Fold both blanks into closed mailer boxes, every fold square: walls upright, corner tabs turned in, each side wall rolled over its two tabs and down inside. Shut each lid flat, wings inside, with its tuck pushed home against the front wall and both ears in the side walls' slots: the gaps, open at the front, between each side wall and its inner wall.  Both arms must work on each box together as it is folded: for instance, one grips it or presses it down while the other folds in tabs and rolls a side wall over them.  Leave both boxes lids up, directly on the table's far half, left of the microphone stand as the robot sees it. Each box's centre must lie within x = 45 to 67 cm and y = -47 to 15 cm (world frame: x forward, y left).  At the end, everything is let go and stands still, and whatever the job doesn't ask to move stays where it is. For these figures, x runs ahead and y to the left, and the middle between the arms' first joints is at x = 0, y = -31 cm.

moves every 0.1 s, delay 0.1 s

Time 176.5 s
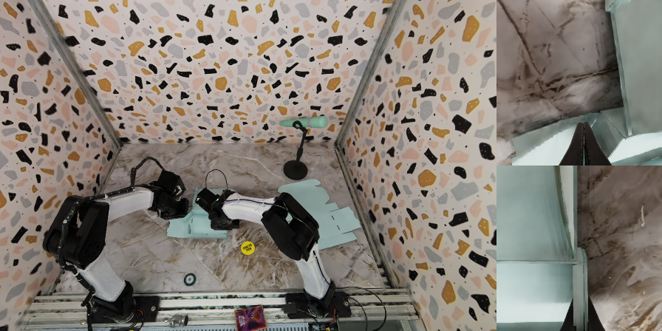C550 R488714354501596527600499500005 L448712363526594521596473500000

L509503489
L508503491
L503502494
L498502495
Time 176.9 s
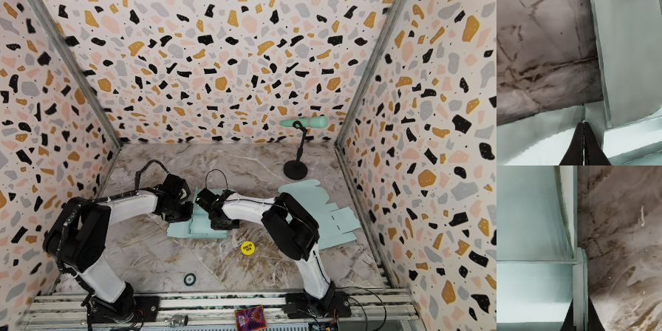C550 R488714354501596527600499500005 L452712361527594522596472499000

L495502496
L494502496
L483498491
L472493487
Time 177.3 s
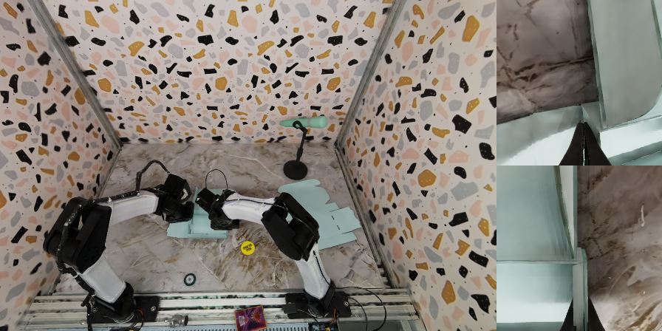C550 R488714354501596527600499500005 L452712361527594522596473500000

L466486485500499501514
L466482484499500501510
L471487481498502503522
L473493478496503504513
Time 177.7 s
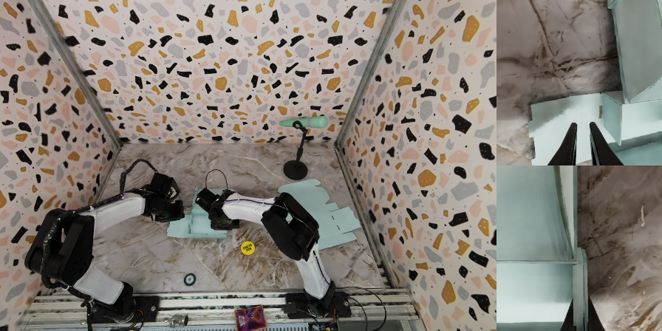C550 R488714354501596527600499500005 L442705360525593527596473503017

L475502478495503507527
L475507480495503510520
L482516483495503509516
L488522486496502508506
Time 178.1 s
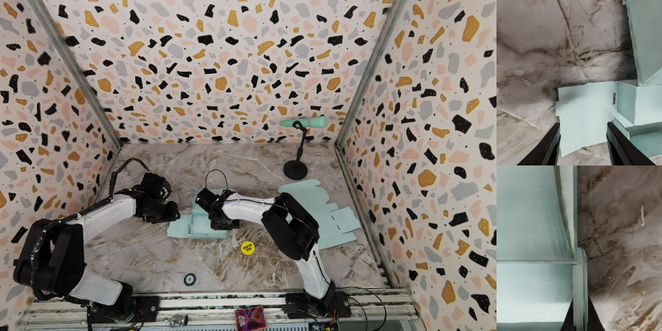C550 R488714354501596527600499500005 L436704356520595525598479501047

L492524490496501506500
L494521494498501504500
L496519497498501503500
L498518497498501502500
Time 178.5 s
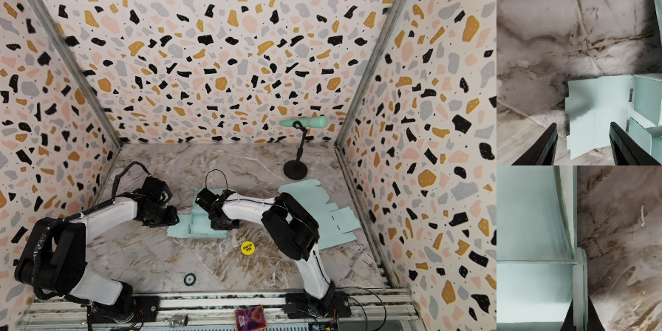C550 R488714354501596527600499500005 L435708355518595524598482501049

L498515497498501502500
L498516496498501502500
L498517495498501502500
L498516494497501502500
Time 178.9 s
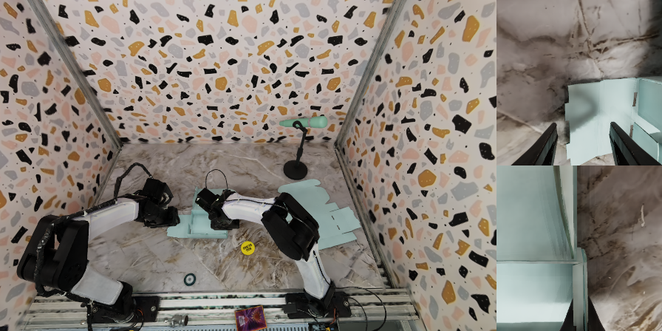C550 R488714354501596527600499500005 L435710355518595525598481501049

L498516494497501502500
L498515494497501502500
L498514494497501502500
L497513493497501502500
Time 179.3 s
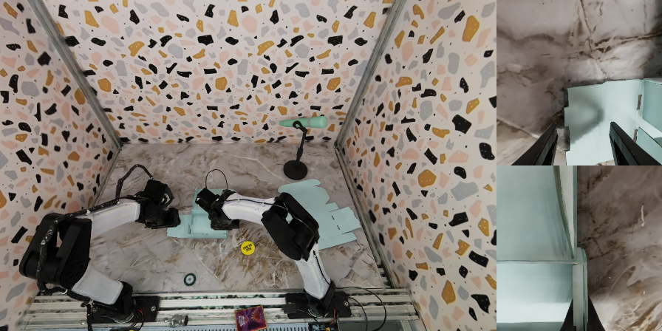C550 R488714354501596527600499500005 L435712355518595524598482501049

L497511493497500502500
L497510493497500502500
L497510493497501502500
L497510493497501502500
